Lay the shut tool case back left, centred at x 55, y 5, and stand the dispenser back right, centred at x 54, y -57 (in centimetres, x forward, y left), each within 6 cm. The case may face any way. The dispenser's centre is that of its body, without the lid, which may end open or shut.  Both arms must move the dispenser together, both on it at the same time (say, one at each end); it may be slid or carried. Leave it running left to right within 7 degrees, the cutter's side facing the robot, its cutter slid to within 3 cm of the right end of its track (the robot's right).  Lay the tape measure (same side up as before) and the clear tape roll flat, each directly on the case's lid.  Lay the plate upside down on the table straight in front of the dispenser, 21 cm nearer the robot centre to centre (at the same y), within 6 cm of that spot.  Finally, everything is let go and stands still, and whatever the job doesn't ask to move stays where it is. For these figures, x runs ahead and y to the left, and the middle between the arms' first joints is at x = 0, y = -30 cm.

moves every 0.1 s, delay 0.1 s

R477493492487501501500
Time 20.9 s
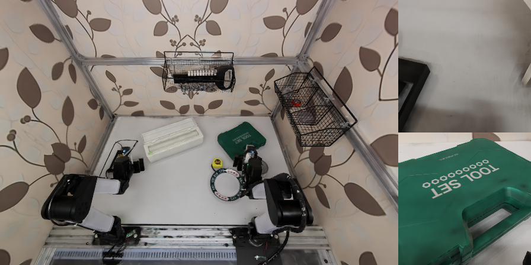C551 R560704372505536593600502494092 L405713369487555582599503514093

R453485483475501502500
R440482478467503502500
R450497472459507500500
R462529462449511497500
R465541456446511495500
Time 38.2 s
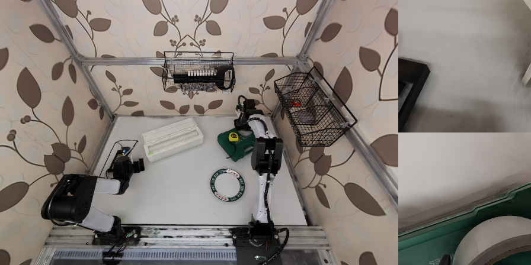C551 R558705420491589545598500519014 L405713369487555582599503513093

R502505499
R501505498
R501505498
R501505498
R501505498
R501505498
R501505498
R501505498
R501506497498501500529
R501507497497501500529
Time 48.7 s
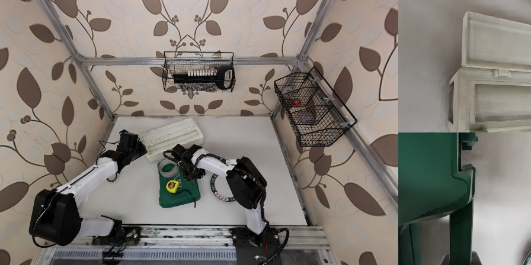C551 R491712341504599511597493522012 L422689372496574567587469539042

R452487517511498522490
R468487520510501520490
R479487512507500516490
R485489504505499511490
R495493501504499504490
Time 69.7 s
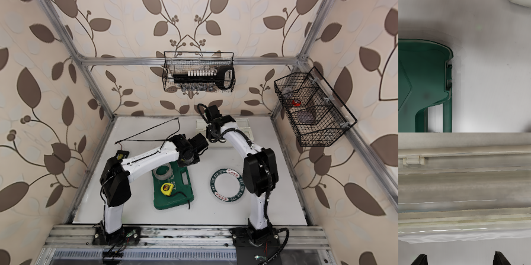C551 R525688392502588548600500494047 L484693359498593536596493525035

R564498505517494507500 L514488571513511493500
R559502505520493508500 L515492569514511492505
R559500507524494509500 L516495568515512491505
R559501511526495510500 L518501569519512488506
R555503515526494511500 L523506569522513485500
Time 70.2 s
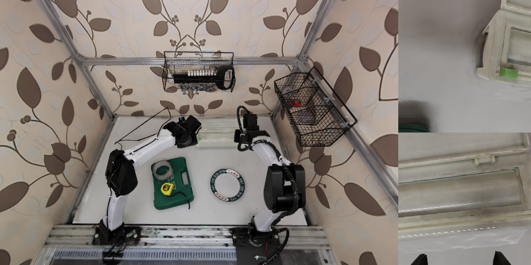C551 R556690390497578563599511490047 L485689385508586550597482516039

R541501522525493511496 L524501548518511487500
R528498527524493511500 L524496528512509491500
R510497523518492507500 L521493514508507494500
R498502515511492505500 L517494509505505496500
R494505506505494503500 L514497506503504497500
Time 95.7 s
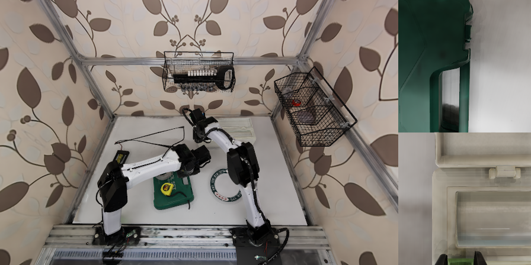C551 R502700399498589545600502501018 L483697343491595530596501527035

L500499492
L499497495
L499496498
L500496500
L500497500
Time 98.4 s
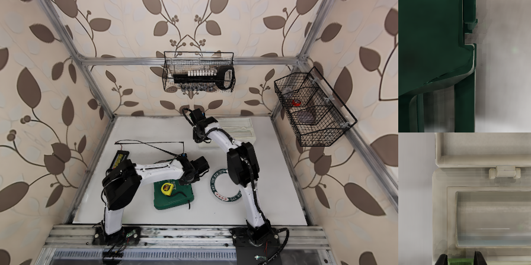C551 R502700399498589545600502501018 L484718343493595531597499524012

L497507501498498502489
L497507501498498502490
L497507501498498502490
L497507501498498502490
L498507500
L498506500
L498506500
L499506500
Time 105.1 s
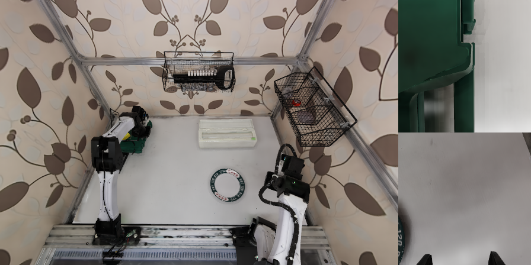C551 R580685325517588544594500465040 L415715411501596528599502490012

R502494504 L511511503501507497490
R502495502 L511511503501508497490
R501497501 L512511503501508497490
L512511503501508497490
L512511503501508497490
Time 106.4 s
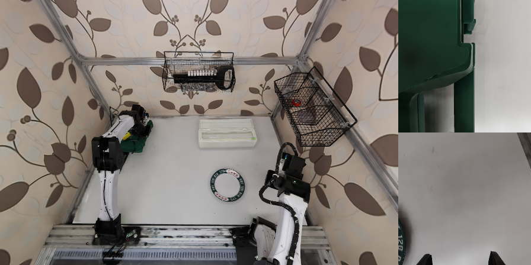C551 R580683327517587547594500465040 L416714411504597526599499489012

L526433538520505507490
L530436547524502507490
L530438551528499507490
L520445546527493507490
L509451543526486508490
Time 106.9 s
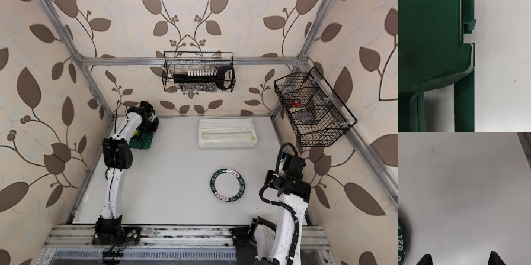C551 R580683327517587547594500465040 L427713418507596526599496490012

L493450540526486508490
L483448537526489508490
L481451531523495508490
L482453526521499507490
L487460521516500504490
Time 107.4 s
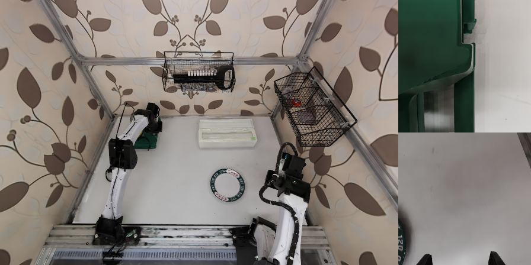C551 R580683327517587547594500465040 L430717422500594533600500501012

L490470517513500503490
L494487508504501501490
L497504498495501499490
L497503499496501499490
L496503498497501499490
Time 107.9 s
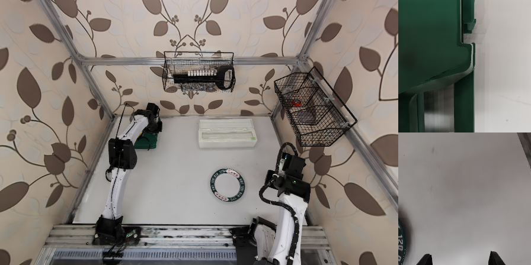C551 R580683326517587547594500465040 L430717423499594533600500501012

L496503496497502500490
L496502498
L496502498
L496502498
L497502498
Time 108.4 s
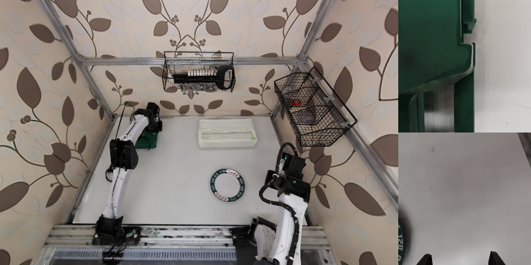C551 R580684326517587547594500465040 L430717423499595533600500502012

L497502498
L497502498
L497502498
L498502498
L498502498
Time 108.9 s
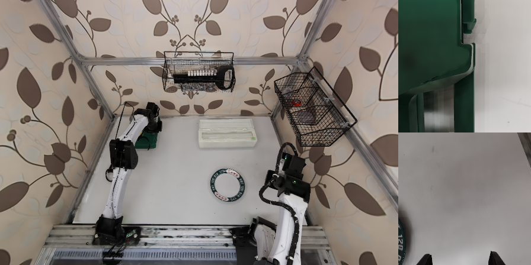C551 R580684326517587547594500465040 L429717423500595532600500501012

L499502499
L500502499
L499502499
L500502499
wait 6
L500499500501500500517
L500498501501500500517
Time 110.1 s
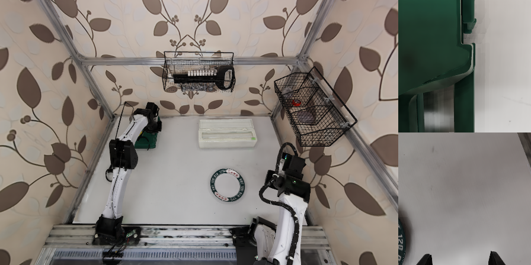C551 R580684326517587547594500465040 L429718423500595532600500500013

L501476501506500500514
L500453499510499502500
R499502501 L501438498514498502500
R499504502 L504424500517498501500
R495515524502497499500 L523422494521501501500
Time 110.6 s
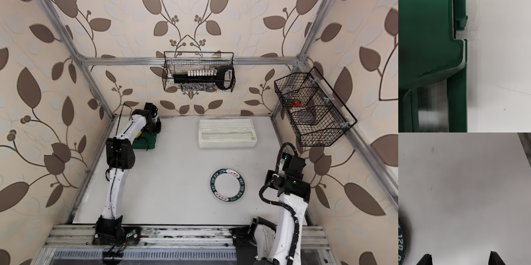C551 R580684326517587547594500465040 L430717421505595532600496498028

R491527546505494498500 L542424488524504500500
R488536564508491498500 L561436481525506500500
R491534572512491497500 L581446478526507499500
R494525576517492496500 L591458477525508497500
R494519579521491496500 L586463480526506496500
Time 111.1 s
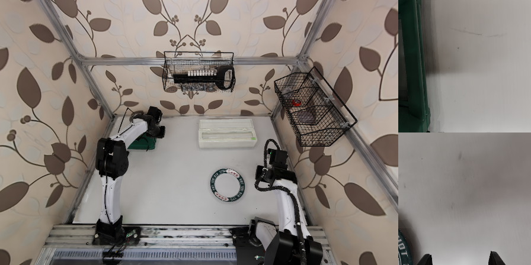C551 R574699342509588546598502478040 L443709404506593536599498490028

R493515583523490496500 L573463486528503495500
R492513586525488496500 L567461489529501494500
R490514584525487496500 L568463489529500493500
R488515582524486496500 L572468488529501492500
R488514577522487497500 L579469488529502491500
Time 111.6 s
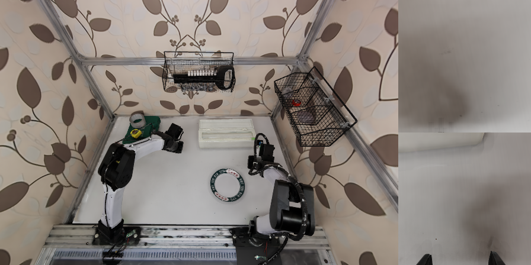C551 R572714368504580560600502491040 L468717388509590542597501477028

R489510576520488497500 L580469489530502489500
R495496556518492497500 L583466501530500487500
R499488534514496498500 L584472508529500486500
R498491512507498499500 L578483518525499488500
R498493507505499500500 L573487525522499489500
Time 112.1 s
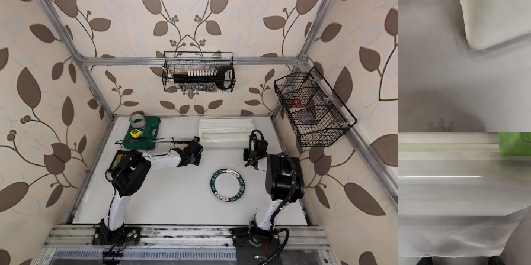C551 R570721386499571570600501501040 L494722379518581556594502467028

R500500500500500500500 L500500500500500500500
L500500500500500500500
L488500488497500502500
L495500490498500502500
R498499501 L496500490499500503500
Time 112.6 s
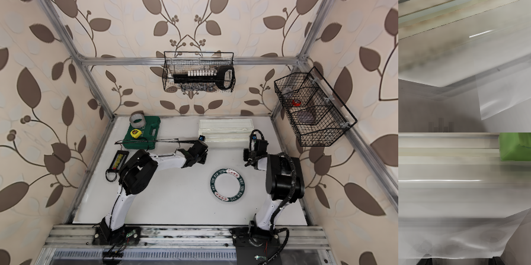C551 R570721386499571571600501501040 L501722383523576560594499465028

R498499501 L496500490499499503500
L496500491499499503500
L496500491499499503500
L496500491499499503500
L497500491
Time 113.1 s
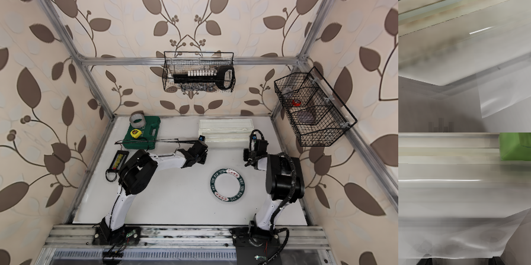C551 R570721386499571570600501501040 L500722382523577560594499465028

L498500493
L498500494
L498500496
L499500497
L499500497
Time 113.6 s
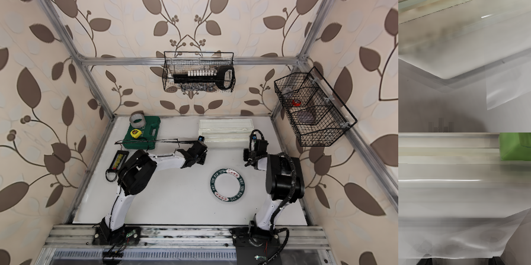C551 R570721386499571570600501501040 L499722381522577559594500465028

L500500498
hold
hold
hold
hold
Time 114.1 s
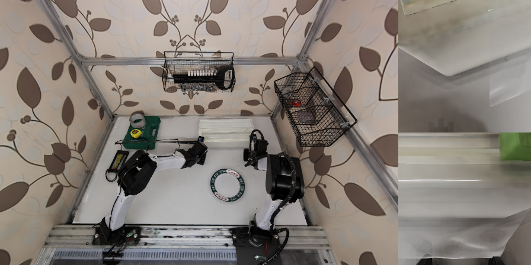C551 R570721386499571571600501501040 L499722381520578560594501467028

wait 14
R499490505502499500500 L507493500
R497481510505498500500 L513486500
R498484509504498500500 L524482506505500497500
R500490505503499500500 L535478516512499492500
R499496503 L540479525517498489500
R497498502 L541478531519497487500
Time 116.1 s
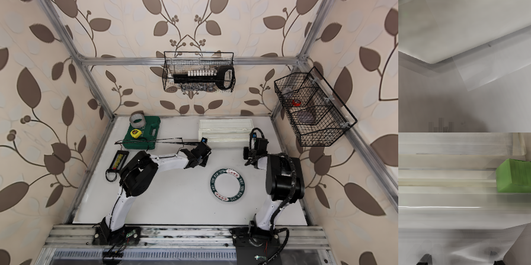C551 R570718388499569572600500501040 L502722378517580557593506464028

R497499506500501500500 L529481537516498488500
R499500510499503500500 L516484541511499489500
R503500515499503500500 L510484543509499491500
R508504515498503501500 L510484544508499491500
R508510513496503501500 L509484545508499492500
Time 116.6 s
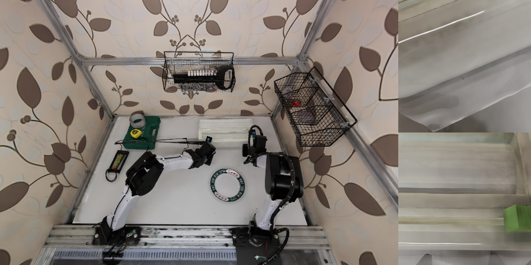C551 R569715393499566575600500502040 L508722383520576562593505463028

R507512512495503501500 L509484543508499492500
R506509513496502501500 L509484540508499492500
R507506514497502501500 L509484538508499492500
R507504511499502500500 L510482534508499492500
R507503508 L512480530509499491500
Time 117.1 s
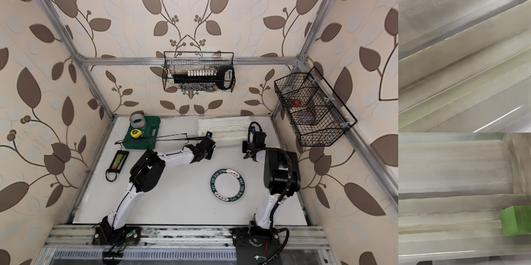C551 R570716398499568573600500501040 L509722391521575562593504463028

R506504504 L510480526509498492500
R506504503 L509480526509498491500
R506504503 L509480525509498491500
R506505503 L509480525509498491500
R506505503 L509480525509498491500
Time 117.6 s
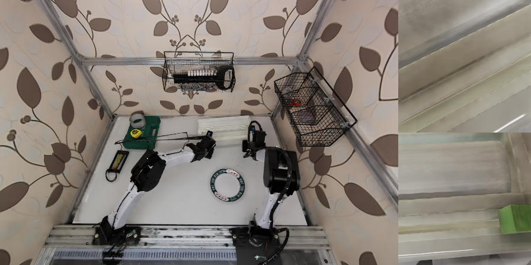C551 R570716399499568573600500501040 L510722391521576562593505462028

R504504502 L509480525509498491500
R503503500 L508481524509498491500
R503502499 L508481521509498492500
R502503498 L508481517508499493500
R501502498 L508481513507499493500
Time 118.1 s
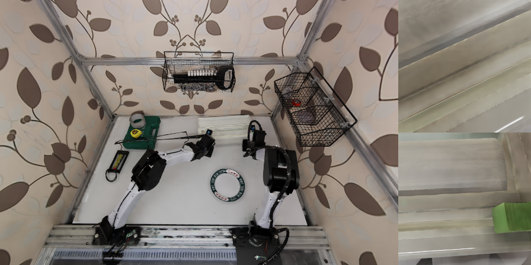C551 R570717400500568573600500500040 L510722395522574563593503463028

R500502498 L509482510506499494500
R500502498 L508483508506500495500
R500502498 L507486506505500496500
R500502498 L505489504503500497500
R500502499 L502492501
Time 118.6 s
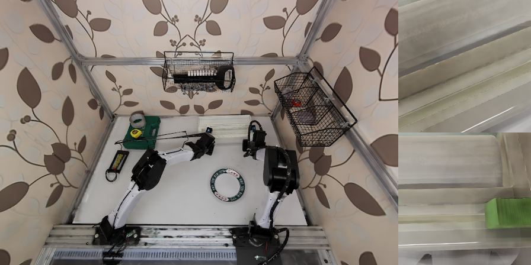C551 R571717400500568573600500500040 L512719397525570567593500464028

R499502499 L501495500
R499502499 L500496500
R499501499 L500496499
R499501499 L500496499
R499501499 L500496499
R499501499 L500496499
L500497499
R499501499 L500497500
L500497499
L500497500
L500497500
L500497499
R501496481 L499491483
R503490464499500500500 L499485466500500501500
R503472454499502500500 L494473455499500501500
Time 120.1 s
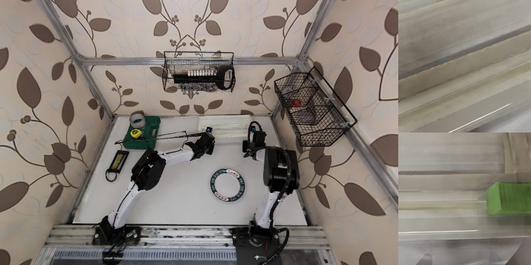C551 R571718399500569572600500500040 L512718398526569567593500464028

R504447460503503500500 L498465449498501499500
R504431464501507500500 L490465449489500492500
R504433457494511501500 L477470451480498487500
R509450440485516503500 L474483441469498479500
R513462429480519504500 L477494432461499473500
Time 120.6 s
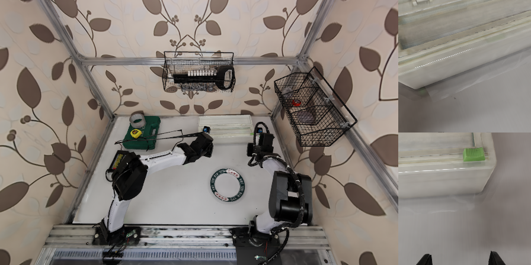C551 R572702382503570571600501494040 L510698382531568567593493464028

R513479419480519503500 L485509417457501471500
R513491415482518503500 L494519407456503471500
R510495418486514502500 L500524403455504471500
R509497421489510501500 L505522407456503469500
R508492428491507501500 L518527415457504470500
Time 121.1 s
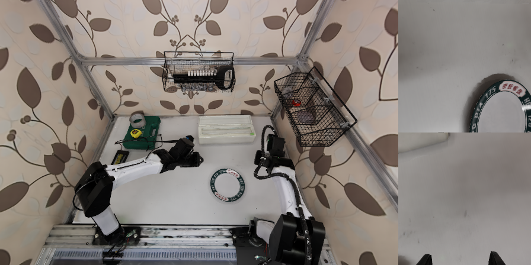C551 R576688354514581556596502473040 L499694353557574535582446482028

R508487434493505501500 L527534422459505471500
R506490439492503501500 L525523450470504479500
R502494441490500502500 L516511473481503487500
R497498460492498502500 L511504488489503492500
R493498478495496502500 L506507491492503496500
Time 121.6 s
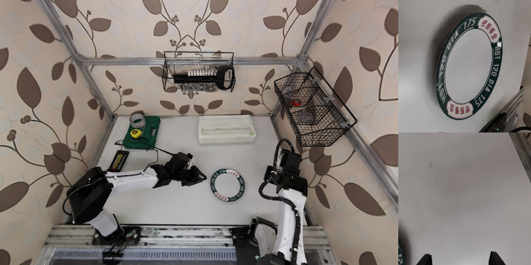C551 R582685330520586547592500461040 L504699334576564512564423504028

R492496492499495501500 L503511490493503499500
R494493497501496501500 L501514489493503501500
R496492499502497500500 L500515489494503501500
R497491501502497500500 L500515490494503501500
R498492501503497499500 L499515491495503502500
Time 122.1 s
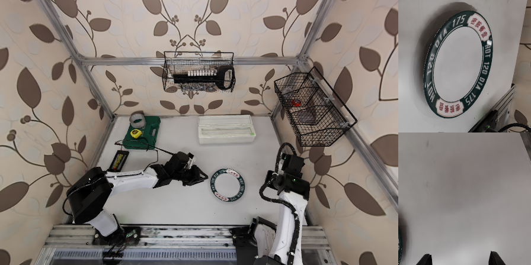C551 R581685326517588543593500463040 L506698333578561510561421505028

R499494501 L498515492495502502500
R499497500 L497510494497501502500
L498506497
L499502499
hold
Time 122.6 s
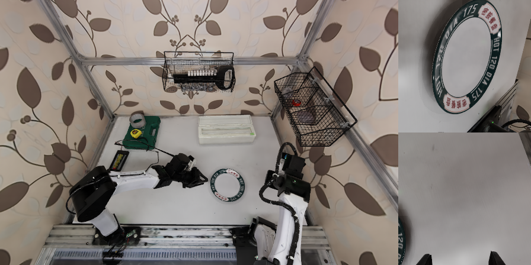C551 R580683326517587546594500465040 L505701331578563506562422507028

hold
L505518496
L510535492499500501500
L512543490
L513538493
L516521501504499497500
L520510507506498495500
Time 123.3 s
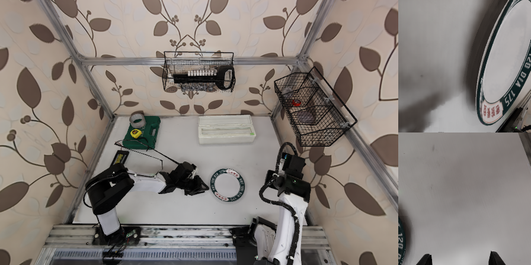C551 R580683326517587546594500466040 L507717327575566501566425510028

L519505509506498495500
L518503509505498495500
L515504507503498499500
L513506504501498502500
L514504502500499504500
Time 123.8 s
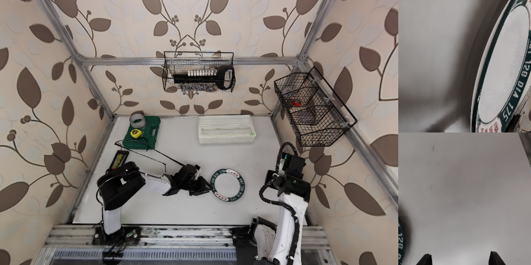C551 R580683326517587546594500465040 L513720328579561504561421507028

L514502502500499504500
L514502502500498504500
L513501502500498503500
L507499504501498502500
L502497506
